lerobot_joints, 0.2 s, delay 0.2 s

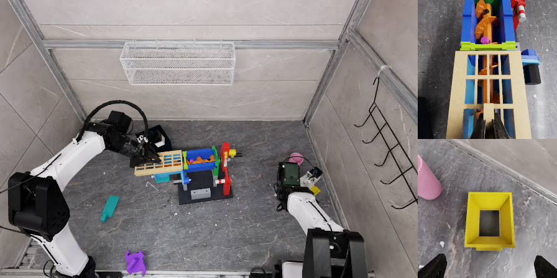R joints -4 76 36 -19 33 42, 287 -414 89, 39 -56 -73, -82 -57 0, 89. L joints -12 103 87 -55 42 63, 366 115 188, 10 -71 -70, -99 -15 1, 9. Camera -115 -77 873, 65 1 -76, 1 -100 0
{"right_j1.pos": -3.8, "right_j2.pos": 75.5, "right_j3.pos": 35.6, "right_j4.pos": -19.1, "right_j5.pos": 32.5, "right_j6.pos": 42.2, "right_grip.pos": 95, "left_j1.pos": -11.9, "left_j2.pos": 103.0, "left_j3.pos": 86.8, "left_j4.pos": -55.5, "left_j5.pos": 41.9, "left_j6.pos": 62.8, "left_grip.pos": 9}

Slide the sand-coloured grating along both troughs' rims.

{"right_j1.pos": -3.8, "right_j2.pos": 75.5, "right_j3.pos": 35.6, "right_j4.pos": -19.1, "right_j5.pos": 32.5, "right_j6.pos": 42.2, "right_grip.pos": 96, "left_j1.pos": -14.1, "left_j2.pos": 103.6, "left_j3.pos": 87.1, "left_j4.pos": -53.3, "left_j5.pos": 40.5, "left_j6.pos": 59.3, "left_grip.pos": 0}
